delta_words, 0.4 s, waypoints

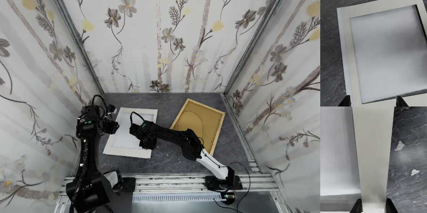R -59 846 344, 5 100 -3, 99 -6 -13, 24. L -269 676 411, 17 82 55, 96 0 -29, 51. Camera 880, 1 77 64, 100 -1 0

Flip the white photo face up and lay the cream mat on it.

R right 69 up 47 away 7 tipaway 1 tipleft 3 close 4 L right 0 tipaway 0 open 1
